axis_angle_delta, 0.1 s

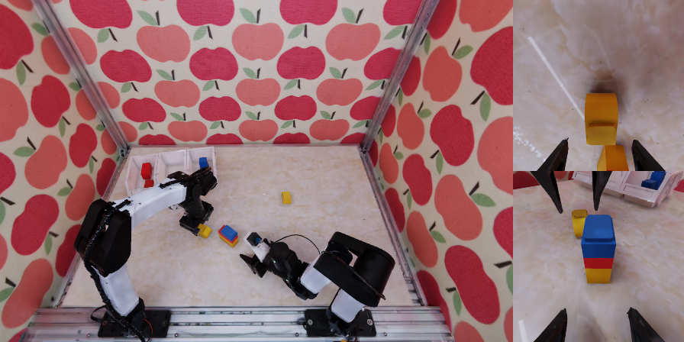R 211 -30 42, 55 73 -41, 80 -61 0, 56. L 293 141 62, 0 0 -100, 90 -44 0, 61. Camera -132 -66 873, 64 1 -77, 0 -100 -1

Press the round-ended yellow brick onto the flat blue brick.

right position: 0.0 0.0 0.0; gripper: 5.5
left position: 0.2 -0.2 -1.4; rotation: -0.96 -0.27 0.06 0.5; gripper: 6.2
